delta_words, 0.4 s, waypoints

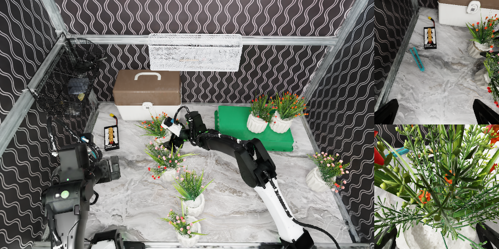R -95 827 601, -87 43 23, 24 -3 97, 99. L -280 634 346, -12 71 70, 98 0 17, 100. Camera 894, 1 77 63, 100 -1 0

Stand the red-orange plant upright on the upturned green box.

R left 19 down 36 away 7 tipnear 3 cw 1 tipright 2 open 1 L right 0 open 1
